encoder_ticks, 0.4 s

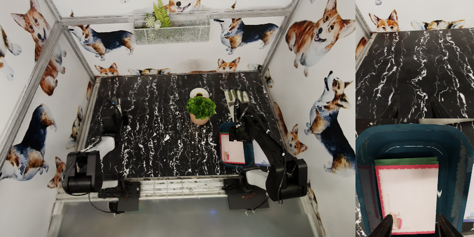R joints 6 67 47 -60 3 14, 211 -286 106, 18 -4 -98, -11 -99 2, 58. L joints 0 76 27 23 -2 3, 381 314 134, 90 4 -43, 2 -100 -6, 40. Camera -191 1 983, 52 1 -86, -3 -100 -3
2113,2806,2586,1365,2081,2204,58,2047,2907,2358,2306,2027,2079,40

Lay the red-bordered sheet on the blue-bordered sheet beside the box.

2160,2789,2424,1536,2083,2241,58,2047,2907,2358,2306,2027,2079,40
